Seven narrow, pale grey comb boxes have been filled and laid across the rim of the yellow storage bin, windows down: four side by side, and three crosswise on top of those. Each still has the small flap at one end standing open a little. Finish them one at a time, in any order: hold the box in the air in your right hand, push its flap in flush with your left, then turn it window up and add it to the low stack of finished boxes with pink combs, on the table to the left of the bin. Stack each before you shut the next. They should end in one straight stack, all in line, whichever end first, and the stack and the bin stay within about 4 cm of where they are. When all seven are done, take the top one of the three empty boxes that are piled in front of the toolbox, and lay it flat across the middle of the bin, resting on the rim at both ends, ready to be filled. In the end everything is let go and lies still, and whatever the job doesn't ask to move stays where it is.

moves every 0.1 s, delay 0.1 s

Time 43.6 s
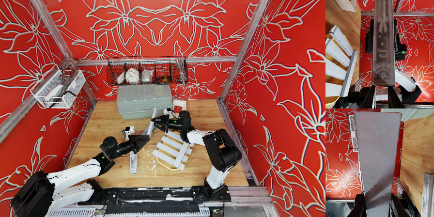C548 R481659366401501517501600498032 L479659340590504544503400503016

R499500496 L500500500500500500500
R499500495500497500500 L500500500
R498500495500496500500
R498500496500497500500 L498500503
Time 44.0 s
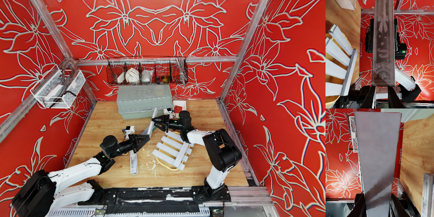C548 R481659367402501517501600498032 L479659340591504542503400503016

R499500497 L498500503
R499500497 L498500503
R499500497 L498500503
R499500498 L498500504
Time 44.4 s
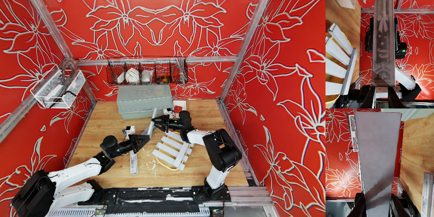C548 R481659366401501516501600498032 L479659340591504541503400503016

L498500504
L497500504
L497500504
L495500495
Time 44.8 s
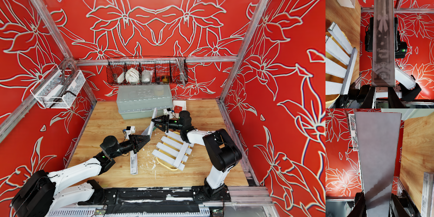C548 R481659366401501516501600498032 L479659340591504541503400503016

L493500485
L485499488500498499540
R500499504 L479501494500500500540
R503499509501505500500 L483508510498503501532
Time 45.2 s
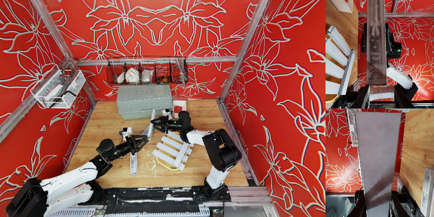C548 R480659363400501510501600497032 L475656338588500547501400500044

R504499512501506500500 L489513521496505502512
R503499511501506500500 L503512525497508501506
R503499510500505500500 L512501523500510499500
R502499508500504501500 L515488516504511497500
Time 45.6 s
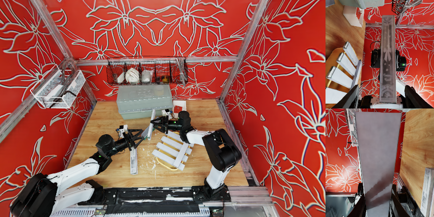C548 R480659363401501511501600498032 L470663349585507553504400506066

R502499505 L517481510506510496500
R501498503 L518484505505509496500
R501496502 L519490502503508497500
R501496500 L518493500502508497500
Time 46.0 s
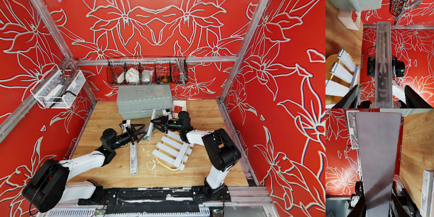C548 R480660365401502514501600497032 L473660356585504552503400503066

R501497500 L515493497502508498500
R500498499 L514493496502507498500
L515493494501507498500
L517494494501507498500
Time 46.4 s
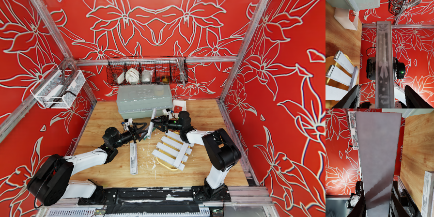C548 R480659365401501514500600498032 L475660357586503551502400502066

L517495495501507498500
L516496495501506498500
L513496495500506498500
L511495494500506498500
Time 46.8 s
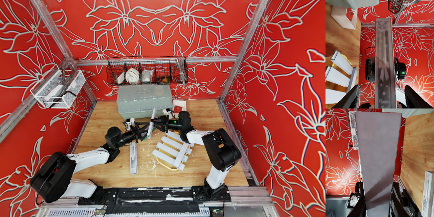C548 R480659365401500514500600498032 L478660358586502551502400501066

L509495494500506498500
L509496493500506498500
L509496493500507498500
L509497492500507499500
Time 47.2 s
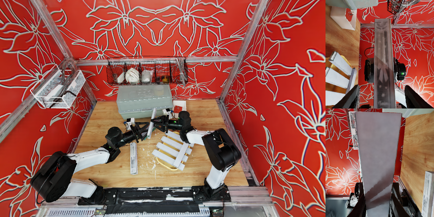C548 R480659365401500514500600498032 L478659358586502551501400501066

L508497493500506499500
L506497493500506499500
L504499495500504500500
L502500497
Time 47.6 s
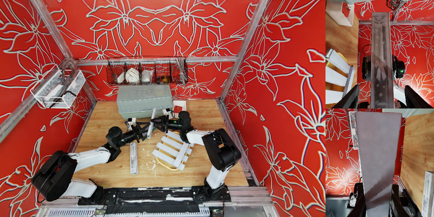C548 R480659365401500514500600498032 L480658357588501548500400501066

hold
hold
hold
hold
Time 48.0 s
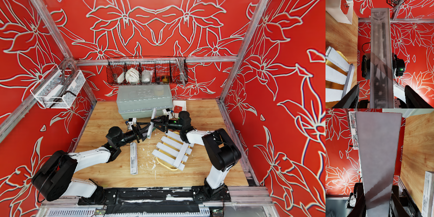C548 R480659365401500514500600498032 L480658356589501546500400501066

L499501501499500500494
L499501501499500500494
L499501501499500500488
L499502501499499500488
L499502501499499500488
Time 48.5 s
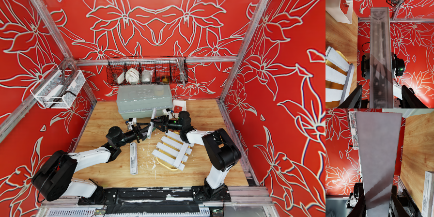C548 R480659365401500514500600498032 L481658356589500546500400501054

L499502501499499500488
L499501501500499500488
L499501501500499500488
L499502501500499500488
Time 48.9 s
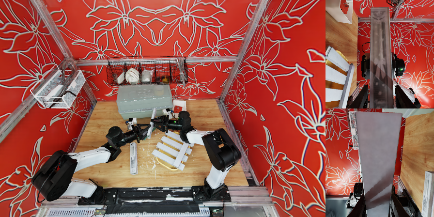C548 R480659365401500514500600498032 L481658356589501546500400501036

L499501501500500500488
L500501500500500500488
L500501500500500500494
L500501499500500500494
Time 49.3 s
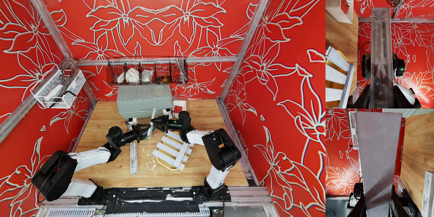C548 R480659365401500514500600498032 L481658356589501546500400501032

R500500500500500499518 L500501500500500500494
R500500500500500499518 L500501500500500500504
R500500500500500499512
hold
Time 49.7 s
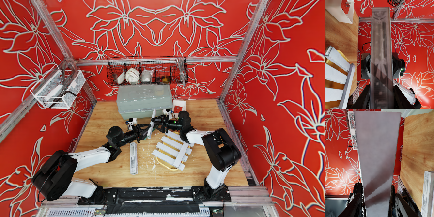C548 R480659365401501514501600497049 L481659356589501546500400502032

R500497500
R500497500
R511497498499502493500 L493501499500499508500
R521498496496503485500 L486503498500497517500
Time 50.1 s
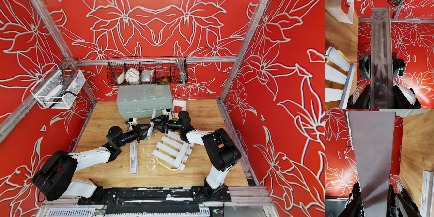C548 R480660365401503514502600496049 L481659356589502546501400502032

R530498491494504479500 L480505494500496524500
R534500489493504476500 L476505494501496527500
R534511484490504473500 L474518490499495530500
R535522481486505471500 L473531487496495533500
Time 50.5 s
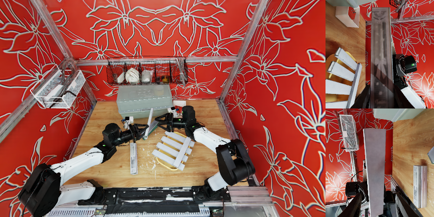C548 R489656363404519518519598495049 L476656354586515549518402499032

R536526477485505470500 L472537481495494534500
R537525474485505470500 L472535478496495534500
R538522472486505470500 L472533474497495534500
R539520470487505470500 L472532472498496534500
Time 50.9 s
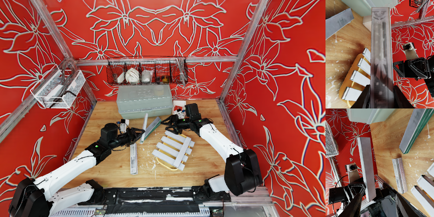C548 R500661358415550520546587481049 L468665348574542553548412504032

R539520469488505471500 L471533471499495534500
R539520469488505471500 L469533472499494534500
R537520470488506471500 L469533473499494534500
R536518472489506471500 L468532474499493534500
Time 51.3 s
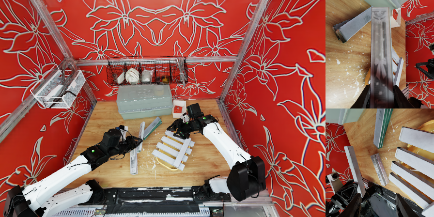C548 R509665351430570517564571472049 L464673340560560553568427506032

R534518473489506471500 L468531476500493533500
R531518473490505471500 L468529477501492533500
R529519475490505471500 L468527481502491532500
R528520477490507471500 L468528483501490533500
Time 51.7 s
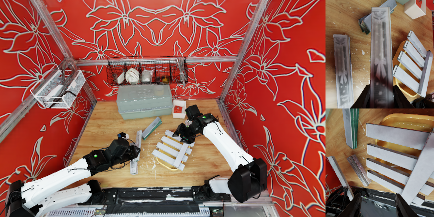C548 R517671344453587512580548464049 L460683331539575554587450507032

R525521481489508471500 L469528487501489533500
R523523485489509470500 L471524489502489532500
R520525489489510470500 L474521493503489531500
R518524492491510471500 L476517497504490530500
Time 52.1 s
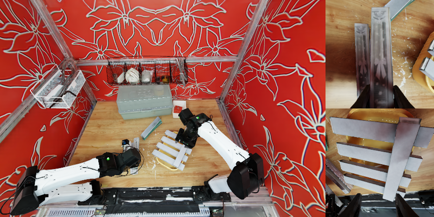C548 R522679338481598503589519458049 L456694325509584553598482512032

R515516495494509478500 L479509500504492523500
R513512497497508485500 L481504502504494515500
R511509498499506491500 L483500502504496508500
R508511498499505494500 L486501502503497506500
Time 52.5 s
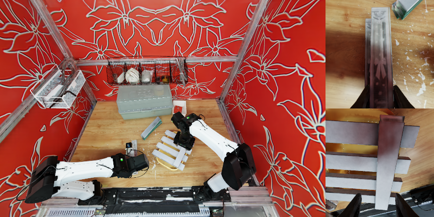C548 R524683337495600500589504454049 L454699324494584554599496517032

R506513496498503495500 L486504500502498506500
R505512496498503495500 L486505500502498507500
R505511497498503496500 L485507499502499507500
R504512497498503496500 L485507499502499507500
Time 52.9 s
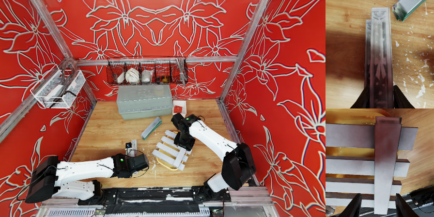C548 R525686337497600501588503453049 L454699325494583555598495518032

R505514496498503496500 L485507499501499507500
R505513496498503496500 L487504499501499507500
R505510497498502496500 L487503499501499507500
R504506497498502496500 L486502499501499507500
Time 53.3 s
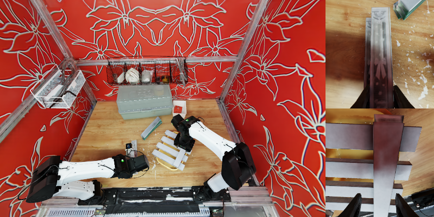C548 R525688337497600501588503452049 L454701325494583555598495518032

R505505497498502496500 L486501499501499507500
R505505496498502496500 L485502499501499507500
R505505496498502496500 L485502499501499507500
R505504496498502496500 L486502498501499507500
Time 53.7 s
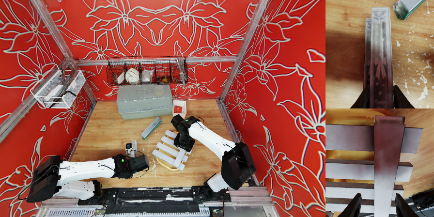C548 R525689338497600501588503452049 L453701325493583556598496518032

R504503496498502497500 L489501498501499506500
R503501496 L493500499500500504500
R502500496 L496500499
R502500497
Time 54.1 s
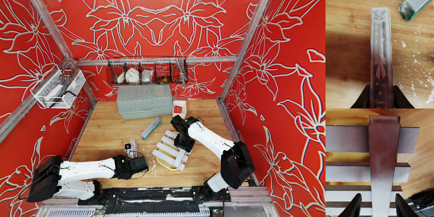C548 R526690337500600500587500451049 L451701325489582557598500519032

hold
hold
hold
hold
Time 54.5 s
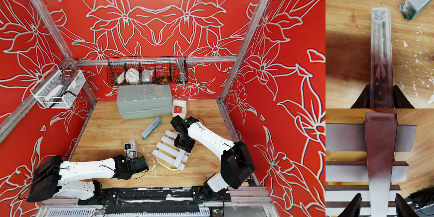C548 R526690336500600499587499450049 L450701325488582556598501519032

hold
R499504500 L502503500
R499507499 L502505500
R498508499500501500500 L502506499
R497508502 L502507499
R496507504 L503506500
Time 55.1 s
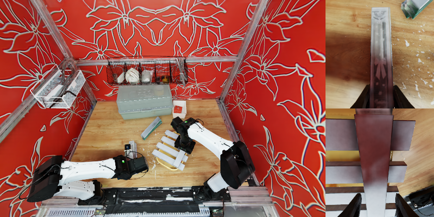C548 R527692335502600497587497450049 L450702324487582556598502519033

R496507504 L504505500
R497506503 L504504500
R497506503502500502500 L504503500
R497504503 L503503500
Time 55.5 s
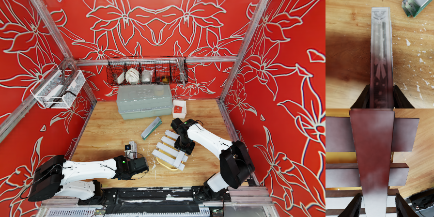C548 R527694335502600497586497450049 L450703324487582556598502519033

R496502504503500502500 L503502500
R496499505503500502500 L503502500
R496499505503500502500 L503502500
R496498504 L503502500
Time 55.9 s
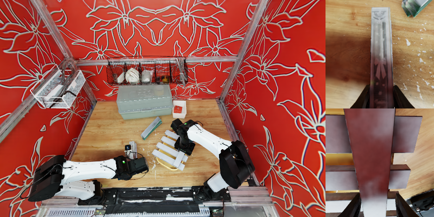C548 R527695335502600497586497450049 L450704325488582556598502519033

R496498504 L503501500
R497498503 L502501500
R498498502
R499498501
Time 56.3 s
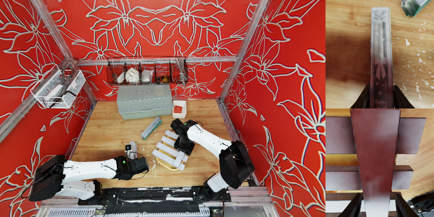C548 R526695335501600499586499450049 L450704325488582556598501519033

hold
hold
hold
hold
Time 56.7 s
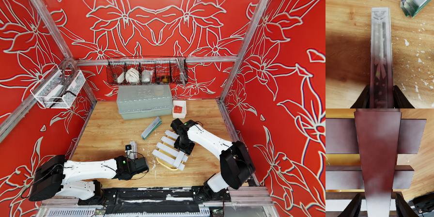C548 R526694336500600500586500450049 L451704325488582556598501519033

hold
R500501500499500500494 L500500499500500500540
R500501500499500500494 L500500499500500500540
R500500500500500500488 L500500499500500500524
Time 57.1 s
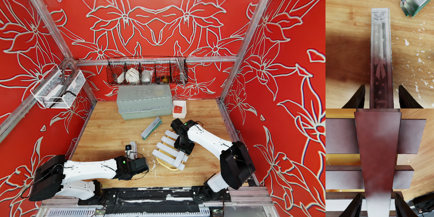C548 R526694336500600500586500450044 L451704325489582556598501518071

R500500500500500500488
R500501500500500500488
R500500500500500500488
R500500500500500500488
